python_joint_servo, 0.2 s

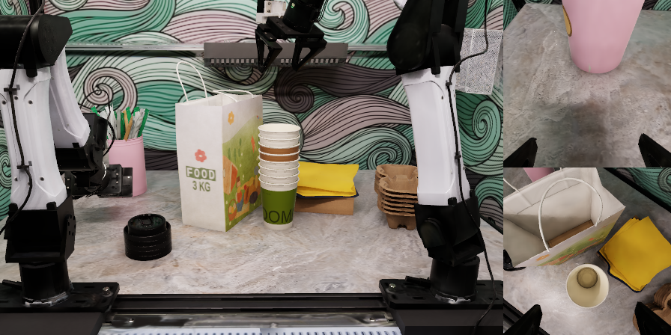R joints 36 106 132 -86 0 0, 322 -64 347, 41 30 -86, 60 -80 0, 88. L joints 2 89 24 30 -5 -4, 371 328 65, 81 11 -58, 13 -99 0, 94. Camera -586 6 403, 96 -1 -28, -1 -100 0
right.servo_j([0.635, 1.844, 2.305, -1.509, -0.002, -0.005])
right.gripper.move(0.088)
left.servo_j([0.041, 1.554, 0.419, 0.523, -0.086, -0.062])
left.gripper.move(0.094)

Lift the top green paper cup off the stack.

right.servo_j([0.634, 1.825, 2.276, -1.487, -0.004, -0.009])
right.gripper.move(0.087)
